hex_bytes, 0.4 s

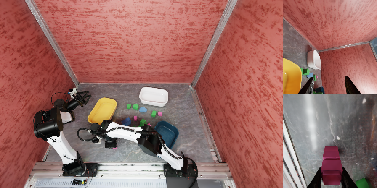R -179 843 259, 2 100 -1, -3 1 100, 31. L -382 702 563, 73 -7 68, 6 -98 -16, 51. Camera 906, 0 78 63, 100 0 0

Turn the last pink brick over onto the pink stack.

80A7D485D82F7F892FFFF80080080080080080075F
